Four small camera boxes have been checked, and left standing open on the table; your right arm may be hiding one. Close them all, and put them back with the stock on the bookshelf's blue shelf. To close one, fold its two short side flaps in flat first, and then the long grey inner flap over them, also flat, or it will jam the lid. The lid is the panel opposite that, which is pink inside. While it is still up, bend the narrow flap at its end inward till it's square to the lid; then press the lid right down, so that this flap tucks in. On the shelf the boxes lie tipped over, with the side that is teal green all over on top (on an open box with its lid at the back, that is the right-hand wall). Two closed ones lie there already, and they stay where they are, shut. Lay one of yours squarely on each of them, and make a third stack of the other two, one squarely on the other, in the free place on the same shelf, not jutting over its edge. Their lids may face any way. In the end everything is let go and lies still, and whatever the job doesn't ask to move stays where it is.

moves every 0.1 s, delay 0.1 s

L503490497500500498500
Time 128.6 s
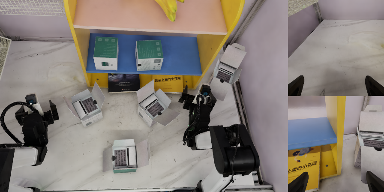C564 R573714363520519596598502479094 L407721344467536587594512531094

L506480494500501496500
L508469492501501494492
L510466491501501492492
L512471491498501492491
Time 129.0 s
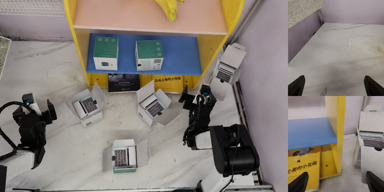C564 R573714363520519596598502479094 L408712342468534588595508531087

L512473491497501491495
L512471490496501491492
L512469489496501491494
L514467488496501490490
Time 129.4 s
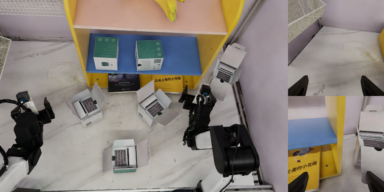C564 R573714363520519596598502479094 L411701339472536589595501530077

L516467487495500490493
L518468485494500489489
L519468484493499489493
L519469483492498489488
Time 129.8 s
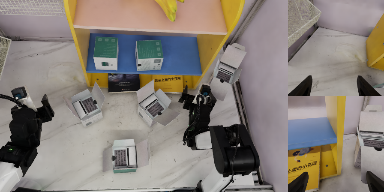C564 R573714363520519596598502479094 L418689337479541589596491527064

L519470482491496490492
L520471482490495490487
L520473482489494491491
L521478482487493492487
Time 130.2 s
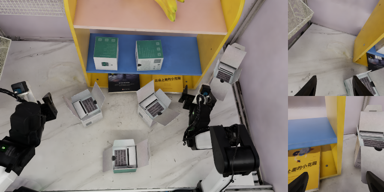C564 R573714363520519596598502479094 L428677333485548586595482526048

L521482482486492492491
L522485482484491493486
L522487483484490493490
L524492486482490495485
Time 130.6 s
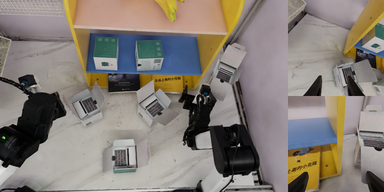C564 R573714363520519596598502479094 L440670331489561579593477530031

L525498488481489496490
L523508493480489498487
L521517496480489499492
L515527501481491501490
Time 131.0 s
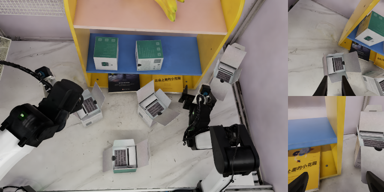C564 R573714363520519596598502479094 L451671331487574566589480540014

L513533505482493502494
L513535509483494503500
L509523506489496502500
L508520507491496501500
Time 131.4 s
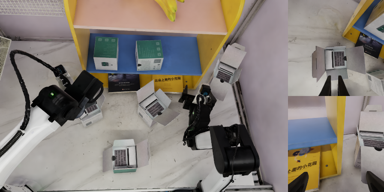C564 R573714363520519596598502479094 L457683335482584551588491547007

L505517507492496501500
L505517510492496502500
L504518509492497502500
L501516506493497502500
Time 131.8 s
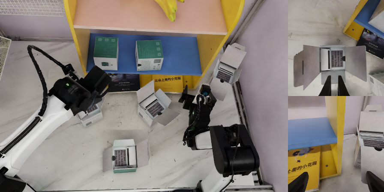C564 R573714363520519596598502479094 L460688337480587545587494550007

L500510504495498502500
L499506503496498502500
L499505503497498502494
L499505503496498502494
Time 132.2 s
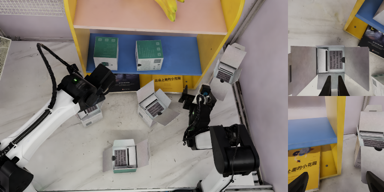C564 R573714363520519596598502479094 L461692339479589540586498550000

L498506503496497502500
L499506503496497502500
L498506501496498502500
L497503500497498502500
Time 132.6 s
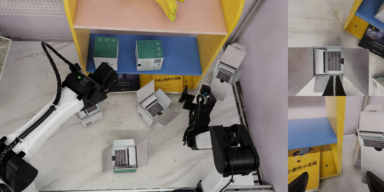C564 R573714363520519596598502479094 L462695341478590538586500551000

L496501499498498502500
L495499499
L495498499
L495499499
L495498499
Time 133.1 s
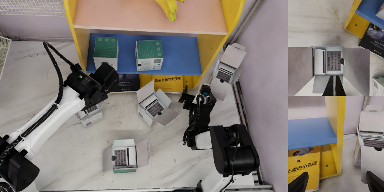C564 R573714363520519596598502479094 L462695341478590537586500551000

L496499499
L497500499
L498501500
L498500500
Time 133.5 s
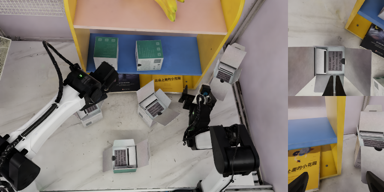C564 R573714363520519596598502479094 L462695340476590536585502552000

hold
L499499501
L499499501
L499499501
L499499501
L491503512498500499500
L484508524496501497500
L479512533494501496500
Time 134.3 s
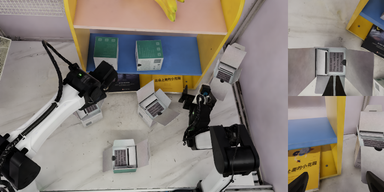C564 R573714363520519596598502479094 L458695343475590535584502555000

L482519534492504495500
L489521532492506494500
L495529526494507494500
L499535522497507495500
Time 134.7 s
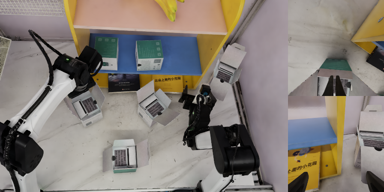C564 R573714363520519596598502479094 L449701354476593528582504557000

L504530514499507496500
L513521498499506497500
L520511485500505497500
L524508475502504498500
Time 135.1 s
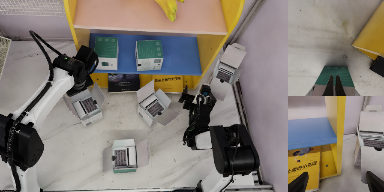C564 R573714363520519596598502479094 L448709356477594526584505555000

L528504469505503499500
L524504472509502499500
L519508479512500500500
L512509487510499500500
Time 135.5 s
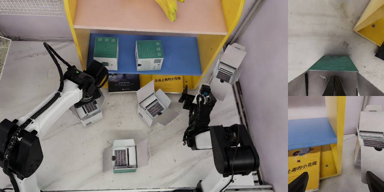C564 R573714363520519596598502479094 L455714345476593529586506551000

L509507495509499499500
L513488488506500499500
L517469481506500500500
L520460475506501500500
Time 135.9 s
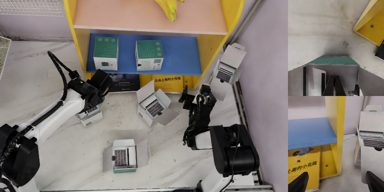C564 R573714363520519596598502479094 L458713343473589536585504552000

L517454475508500501500
L513462470511499503500
L513475464512498505500
L514485462511498506500
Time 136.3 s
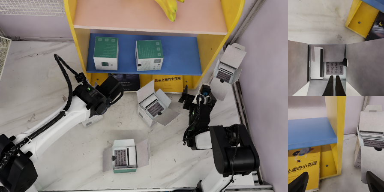C564 R573714363520519596598502479094 L466702336473585545586501550000

L510494465511498507500
L505498470511497507500
L499513480513497508500
L496525488515497508500
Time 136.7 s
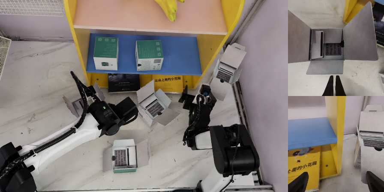C564 R573714363520519596598502479094 L471703326467578553587503550000

L494520495513497505500
L492505510511498502500
L490492523510499501500
L485491529508500502500
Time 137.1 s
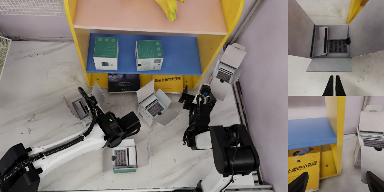C564 R573714363520519596598502479094 L469707327462571559585501553000

L480492531506501504500
L482499527505502504500
L485504524505504504500
L491514516504504503500
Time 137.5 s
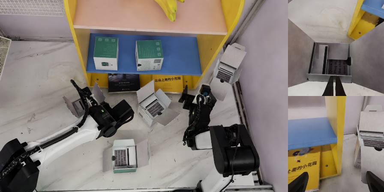C564 R573714363520519596598502479094 L462708336458567561584502555000

L495521511503504502500
L500520506503504501500
L501519504502503501500
L512502490504502503500
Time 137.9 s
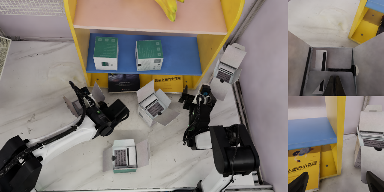C564 R573714363520519596598502479094 L461713338459566563585501553000

L522488475507502505500
L528483474507502506500
L528479480507500505500
L524481498507498506500
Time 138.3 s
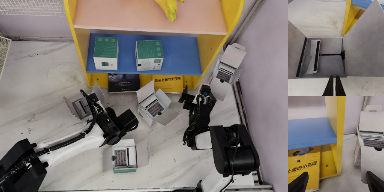C564 R573714363520519596598502479094 L471709332461560570587499549000

L523485508507497507500
L518490507505498507500
L518491507504499506500
L518490508503500507500
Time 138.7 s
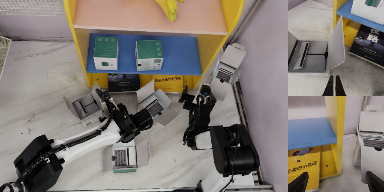C564 R573714363520519596598502479094 L478705336457555572585498552000

L506491520503500506500
L491495528502501505500
L485498521500501505500
L483498519500501504500
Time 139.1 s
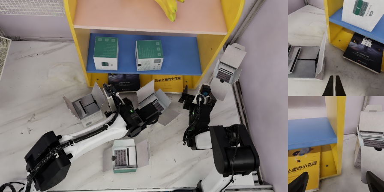C564 R573714363520519596598502479094 L479704344454552572584499554000

L488495513500503503500
L480492500498504502500
L469486490498503500500
L469482488498502498500
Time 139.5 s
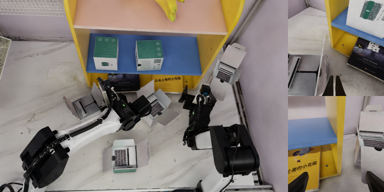C564 R573714363520519596598502479094 L473704346452551572584503554000

L470491486497502496514
L472505485496503495509
L478512486495503497506
L483519488495503496510
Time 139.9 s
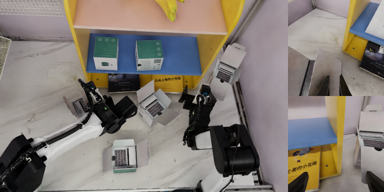C564 R573714363520519596598502479094 L462702342453553570584503554010

L488524491496504495512
L491535491494504495525
L497538495494503494518
L510515487496503493523
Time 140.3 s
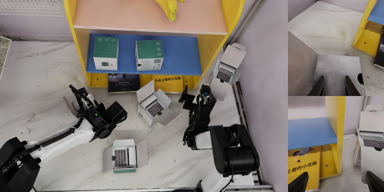C564 R573714363520519596598502479094 L456712338454557567584504554038

L517496476496503494514
L519482465496503495520
L520472458495502495513
L511475469497500495507
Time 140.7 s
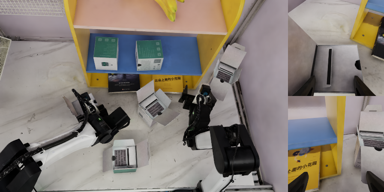C564 R573714363520519596598502479094 L461711333457560568586503552060

L501485480497498497500
L495497487496498499500
L495500491496499499500
L499500494497500498500
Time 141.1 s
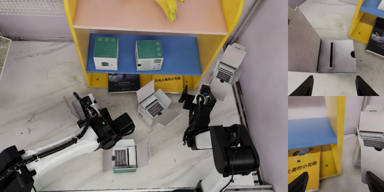C564 R573714363520519596598502479094 L463706328458561567585502552063

L500499495498501498500
L501498496
L500498497
L500499498
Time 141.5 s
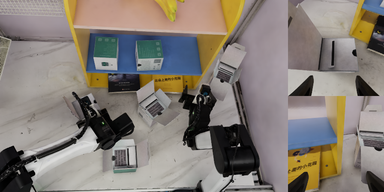C564 R573714363520519596598502479094 L463705327459563566585501552063

hold
L500502499
L499502499
L499502499
L499502499
hold
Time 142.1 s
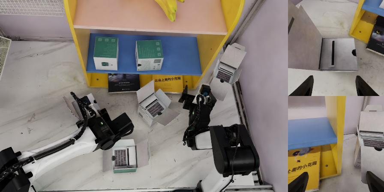C564 R573714363520519596598502479094 L463705327459563566585501552063

hold
hold
hold
hold
L494495495494500503521
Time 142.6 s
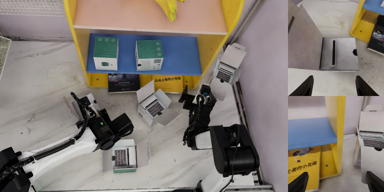C564 R573714363520519596598502479094 L463706327459563566585501552063

L487490489489499507521
L484486488485499507521
L485483491485499506511
L481485504481498500506
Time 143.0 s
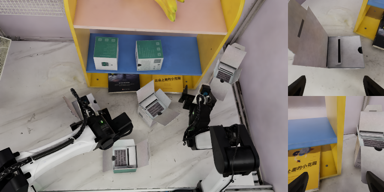C564 R573714363520519596598502479094 L460703324456567559585510552093

L478485516478498495500
L483487523478498492500
L492491523478500491500
L508502521477503492500
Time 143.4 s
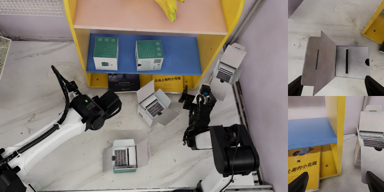C564 R573714363520519596598502479094 L453697330457578546582512556093

L517511521476503492500
L518516517478502493500
L514515512481501493500
L500521499479500492500
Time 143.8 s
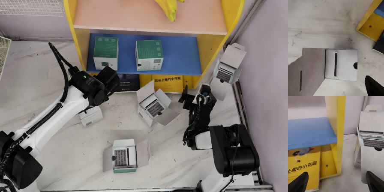C564 R573714363520519596598502479094 L458698339466589529583514553093

L489527491477499490500
L485534488481499492500
L487541487486500494500
L494542489491502496500
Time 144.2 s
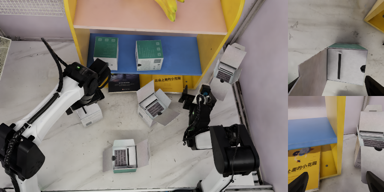C564 R573714363520519596598502479094 L452707336471595510582520553093

L498536495497502495500
L501521503501501494500
L500500500500500500500
L500500500
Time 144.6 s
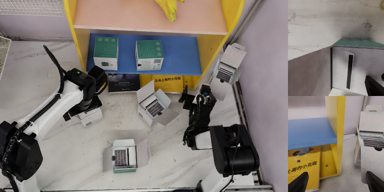C564 R573714363520519596598502479094 L451711333473596509583519552093

hold
L500502502
L500503502
L500503503
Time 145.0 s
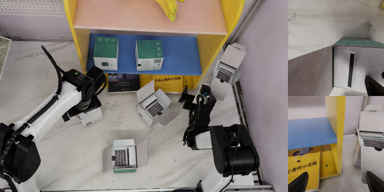C564 R573714363520519596598502479094 L451711333472596509583520552093

L500503503
L511485513504501501500
L522468521510503502500
L526466522511502501500
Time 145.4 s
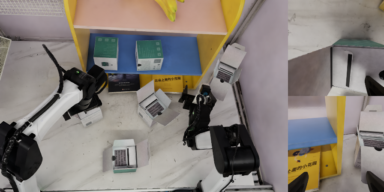C564 R573714363520519596598502479094 L454707336472595512584518551093

L520476515508501501500
L509491508503499502500
L504499505501498502500
L504498505
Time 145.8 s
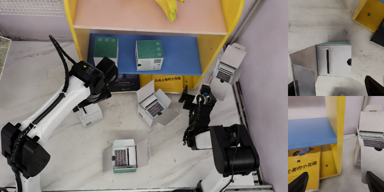C564 R573714363520519596598502479094 L461701340474595520586513550093

L505496506503498500500
L507495507503499500500
L507497506503499500500
L507497507503499500500
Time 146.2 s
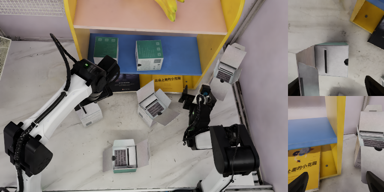C564 R573714363520519596598502479094 L463699342475594521585511551093

L505499506
L503499505
L501500504
L500501503
